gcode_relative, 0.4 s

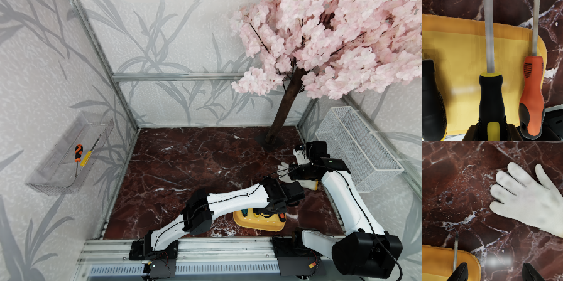R 269 -329 178, 41 -1 -91, -1 -100 1, 49. L 134 -195 125, 16 -22 -96, -4 -97 22, 25. Camera -121 63 886, 64 -1 -77, -2 -100 0

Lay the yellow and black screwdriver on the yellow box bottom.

T1 G91 G1 X0.0 Y0.0 Z0.0 A0.0 B0.0 C0.0 S49.2
T2 G91 G1 X0.0 Y-0.9 Z-28.2 A-6.2 B0.3 C-0.6 S13.7
